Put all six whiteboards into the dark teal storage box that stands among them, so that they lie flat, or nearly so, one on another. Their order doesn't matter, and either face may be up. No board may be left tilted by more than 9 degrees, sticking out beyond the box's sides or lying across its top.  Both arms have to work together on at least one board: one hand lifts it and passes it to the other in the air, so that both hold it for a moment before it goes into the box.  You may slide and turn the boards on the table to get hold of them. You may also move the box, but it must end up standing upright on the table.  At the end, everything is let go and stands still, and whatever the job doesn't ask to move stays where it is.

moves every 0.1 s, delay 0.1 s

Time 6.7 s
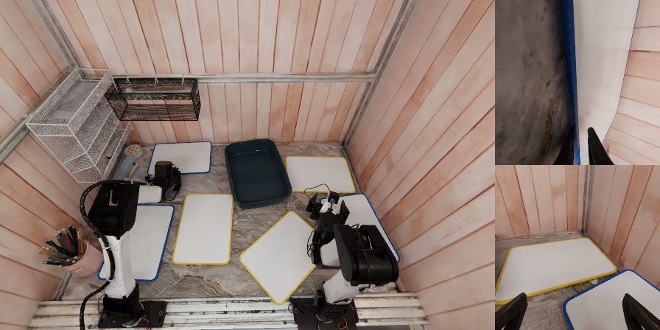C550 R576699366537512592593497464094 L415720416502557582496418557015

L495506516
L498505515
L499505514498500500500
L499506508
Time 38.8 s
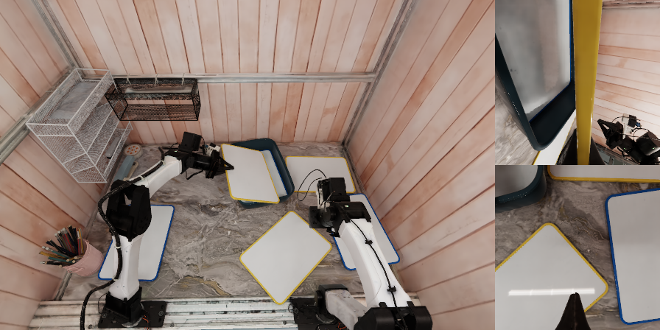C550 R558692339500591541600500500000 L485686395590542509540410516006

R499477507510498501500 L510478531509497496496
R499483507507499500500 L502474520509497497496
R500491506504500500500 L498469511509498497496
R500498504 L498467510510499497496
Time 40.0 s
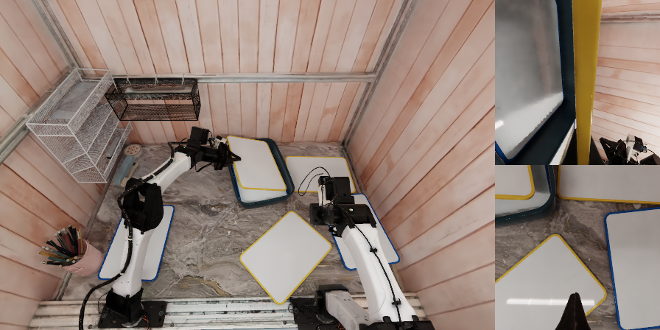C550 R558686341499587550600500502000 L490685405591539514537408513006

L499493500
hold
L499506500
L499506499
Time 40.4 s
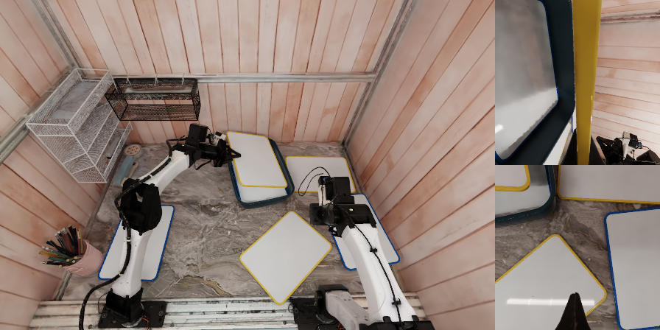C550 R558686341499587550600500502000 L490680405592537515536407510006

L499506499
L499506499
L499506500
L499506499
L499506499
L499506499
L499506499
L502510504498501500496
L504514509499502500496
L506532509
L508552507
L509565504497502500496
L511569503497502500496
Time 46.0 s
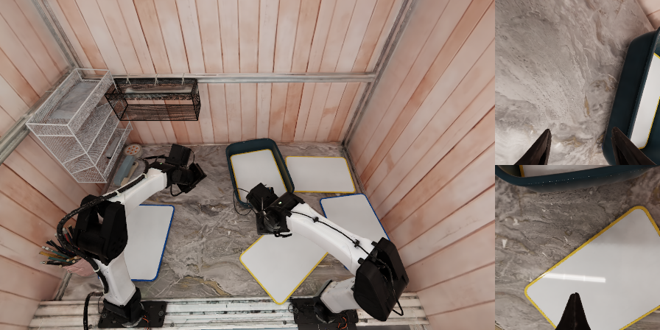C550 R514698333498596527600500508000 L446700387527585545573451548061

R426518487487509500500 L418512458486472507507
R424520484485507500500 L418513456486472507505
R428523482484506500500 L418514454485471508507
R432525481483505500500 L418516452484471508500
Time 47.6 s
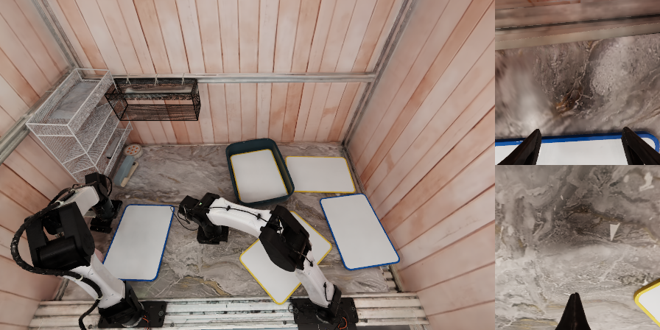C550 R469715326500600500600500498000 L363718350479597506503495600080

L499515488494498500500
L499516488494498500500
L500516488494498500500
L500515488495498500500
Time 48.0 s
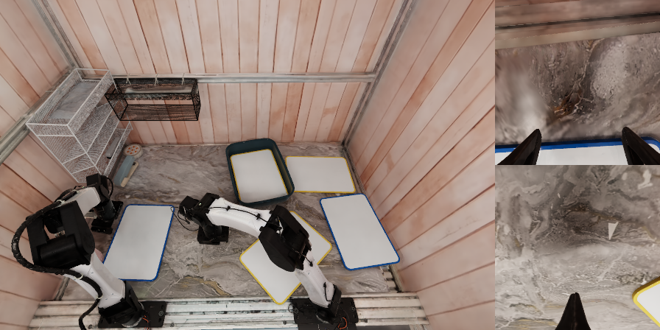C550 R469715326501600500600499498000 L363721350478597506503495600080

L500514488495498500500
L499513489495498500500
L499511489495498500500
L500510488494498500500
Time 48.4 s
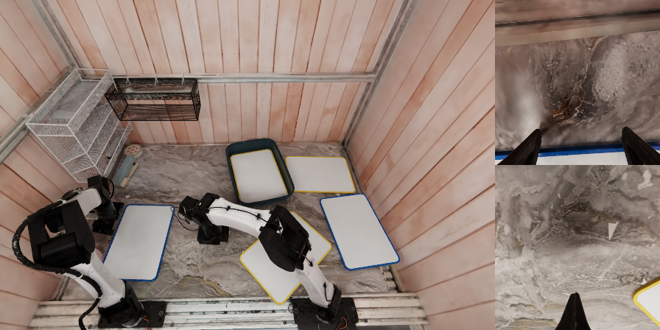C550 R469715326501600500600499498000 L363723351478597506503495600080

L500509488494498500500
L500508487494498500500
L500508487494498500500
L500508487494498500500
L500507488495498500500
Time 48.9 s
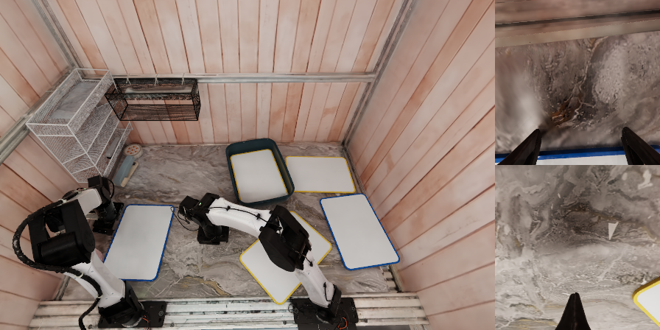C550 R469715326501600500600499498000 L362723350478597506503495600080

L501507489495499500500
L501507491496499499500
L502506492497499499500
L503506493497499498500
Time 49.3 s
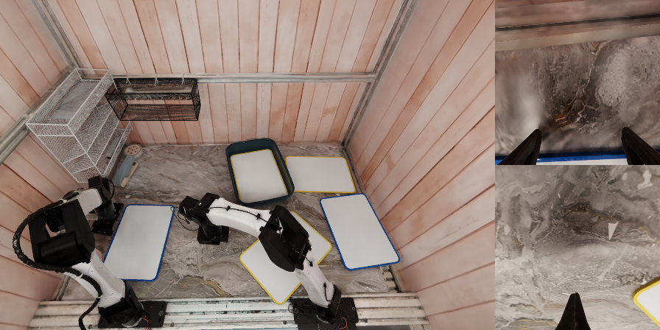C550 R469715326501600500600499498000 L362723350476597504503496600080

L503506493497499498500
L503506493497499498500
L503506493497499498500
L503506493497500498500
L503506494497500498500
L503506494497500498500
L503506493497500498500
L503506493497500498500
L503506494497500498500
L503504494497500498500
L503501494497500498500
L515502493497500498500
L526503492497500498500
L538503489497500498500
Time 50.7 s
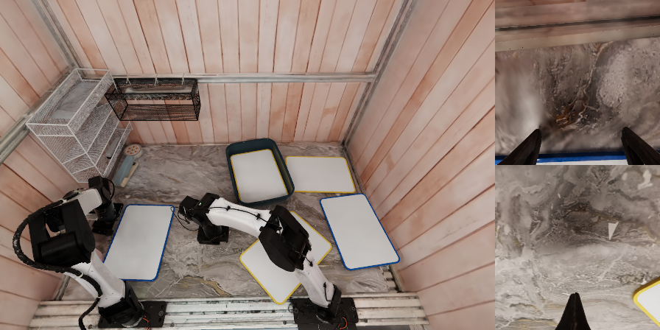C550 R469715326501600500600499498000 L362723350475597504502497600080

L547502487498500497500
L554502487499499494500
L557502487499499493500
L558502487499499492500
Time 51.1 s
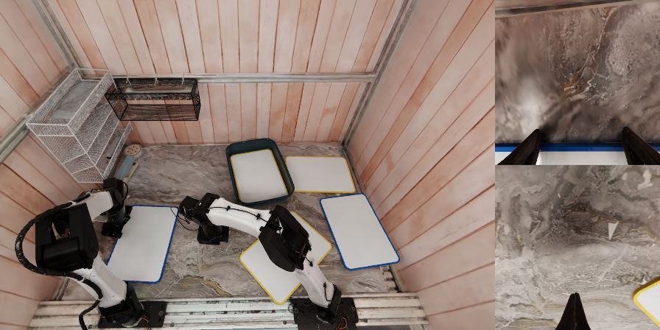C550 R469715326501600500600499498000 L371723347469595502502498600080

L559502486499499491500
L559502485499499490500
L560502485499499490500
L560502485499498489500
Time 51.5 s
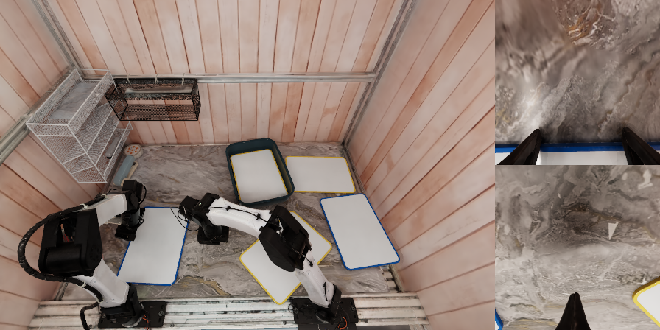C550 R469715326501600500600499498000 L384723345468595503503498600080

L560501485499498489500
L559501485499497489500
L557501485499497489500
L550500486499497489500
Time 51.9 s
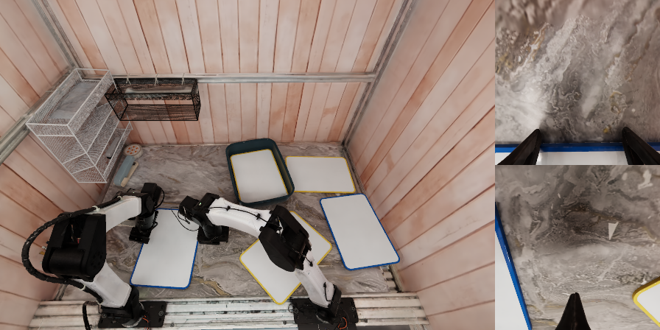C550 R469715326501600500600499498000 L397723342467594503504498600080

L544500487499497489500
L534500490499497489500
L527500493499498489500
L517490495499498489500
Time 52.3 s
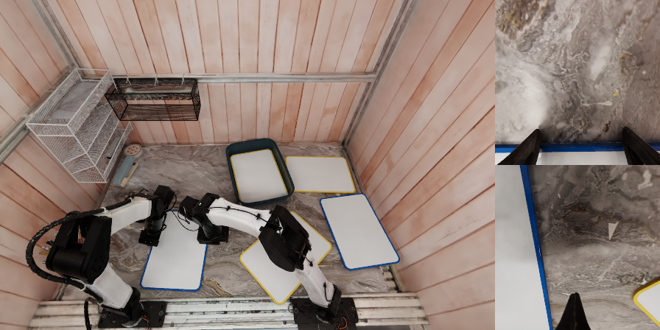C550 R469715326501600500600499498000 L405723340467595502503498600080

L511480496499499489500
L511480496499499489500
L511481499500501491500
L509483505503502494500
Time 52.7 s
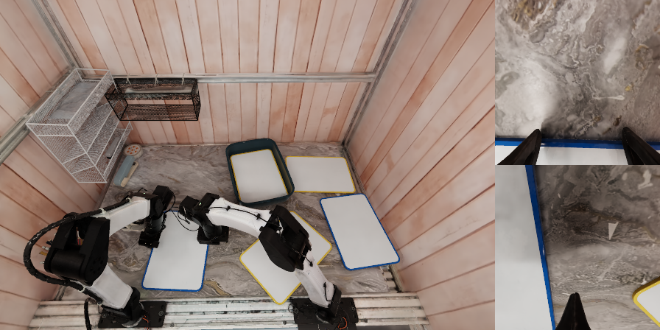C550 R469715326501600500600499498000 L406723337473596498500502600080

L509483508505502495500
L509484510505502495500
L508484510505502495500
L507486509505502496500
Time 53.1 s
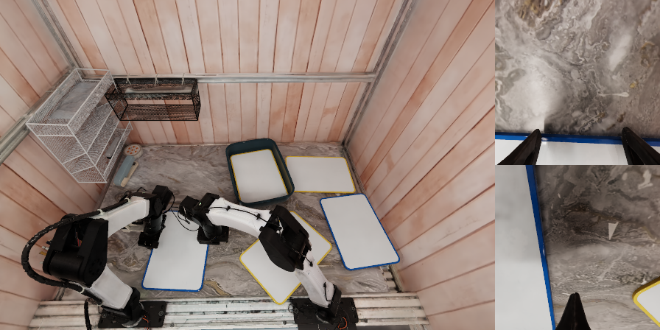C550 R469715326501600500600499498000 L406722337474597497500503600080

L504491506503501498500
L502497502
hold
hold
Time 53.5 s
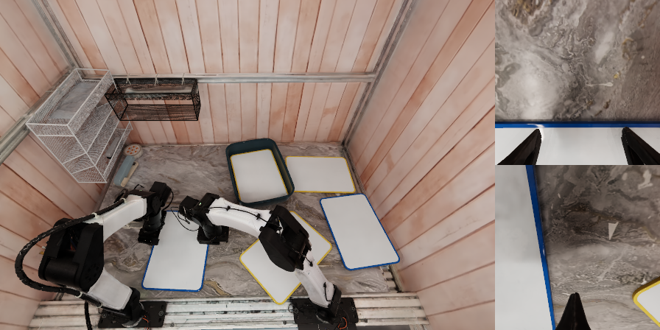C550 R469715326501600500600499498000 L408718339478597501501499600080

hold
R494505497 L499496498496510497500
R489510494500501500500 L499490495493519493500
R488518493 L500488490489535487488
R489525492 L500488486487546482488
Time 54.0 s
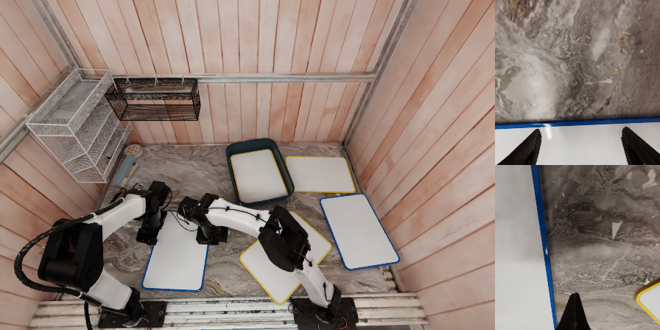C550 R468716325500600500600500498000 L408717338481598499512503599078

R494522495 L503491483489557478487
R499517496 L506495482492564474493
R502515496499502498500 L510497484498568472489
R504515496499502498500 L512500483502570472492
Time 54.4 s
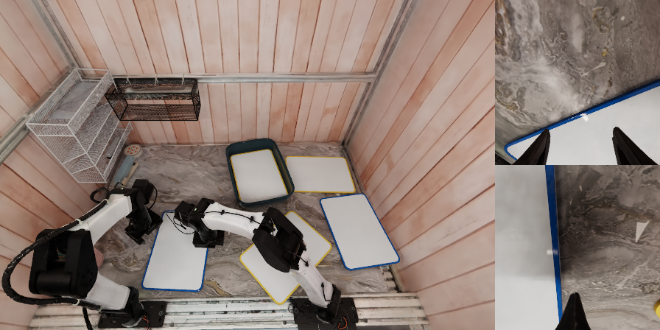C550 R465720325499600501600501498000 L407714334500600495558504581061

R504517496499502498500 L513504484508569473491
R505519495499502497500 L514506487513567473495
R505518495498501497500 L513512491515556477500
R504517496498501497500 L512517495516546481500
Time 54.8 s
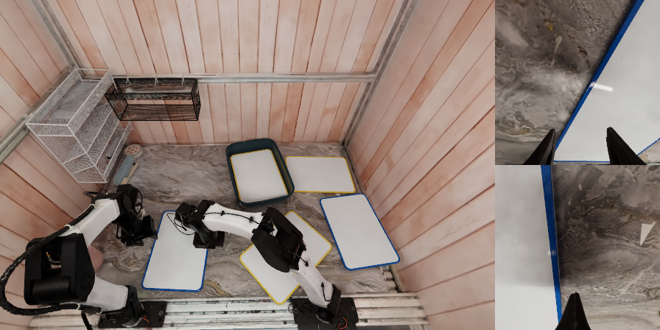C550 R464722325498600501600502497000 L409714329521597492593482533051

R505517495498501497500 L510515500514531487500
R505516495498501497500 L507511504511518491500
R506514495498501497500 L505509507508510495500
R505512495499501497500 L504510505505505496500
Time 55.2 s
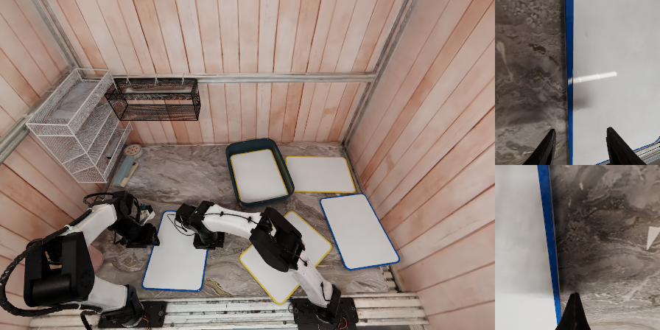C550 R464724325498600501600502497000 L411717327531595493595469502051

R506512495498501497500 L503512503503502497500
R506511495498501497500 L503514502502501497500
R506511495498501497500 L503514502
R505510495498501497500 L503514502
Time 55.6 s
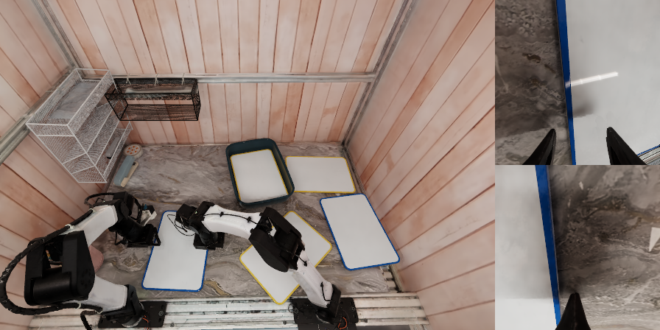C550 R464725325499600501600501497000 L411719327531595494595469498051

R503506496 L502512502
R503506496 L502511502
R503506496 L502509501
R503506496 L503508501
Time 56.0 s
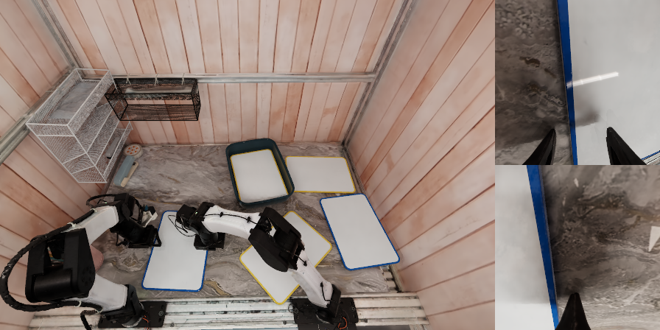C550 R465725325499600500600501496000 L411721328531595495595469497051

R503506496 L503507501
R503506497 L503506500
R503506497 L503506500
R503506497 L503506500
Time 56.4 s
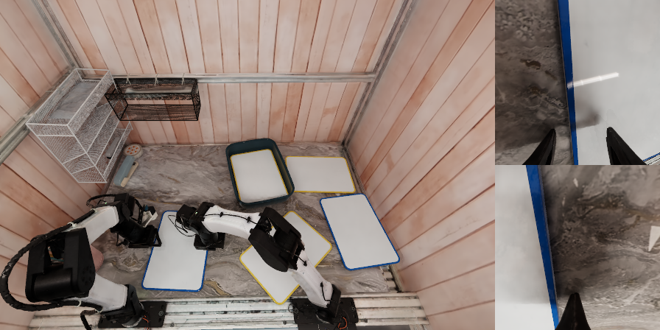C550 R465725325499600500600501496000 L411721328531595495595469497051

R503506497 L503506500
R503506497 L503506499
R503506497 L503506498
R503506497 L503506498
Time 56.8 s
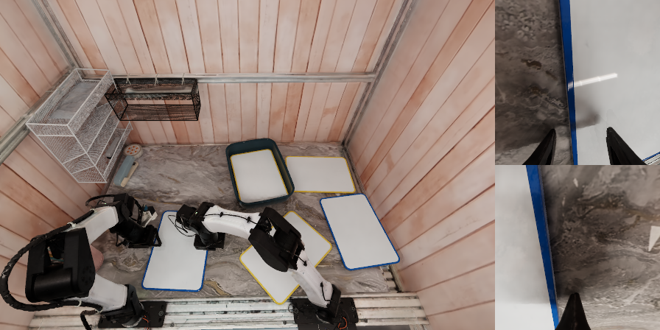C550 R465725325499600500600501496000 L411721328532595496595468498051

R503506497 L503506498
R503506497 L503506498
R503506497 L503506498
R501501497 L501502500499499499500
R499497496 L500499502
R496497497 L503499502
R493498497 L507499503
R491498498 L509499503
R489499498 L511499503
R489501499 L511499502
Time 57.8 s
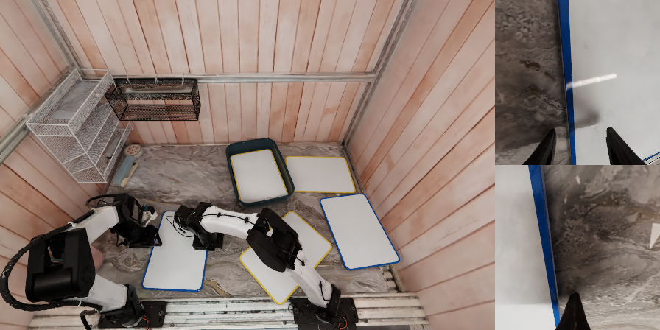C550 R464725324502600500600498496000 L412721328533594496594467498051

R490503499 L510500501
R490505499 L509501501
R489506500 L509503500
R488505500 L510503500
